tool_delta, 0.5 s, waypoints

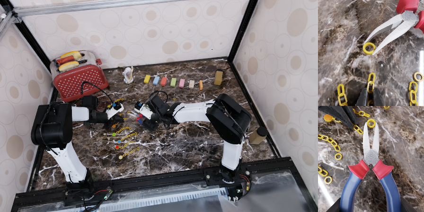R -81 810 468, -53 79 31, 48 -2 88, 65. L -226 845 501, 70 65 30, 40 0 -92, 8. Camera 859, -2 82 57, 100 2 0

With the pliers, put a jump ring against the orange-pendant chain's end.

R482490523504491498459 L500499500501500501496
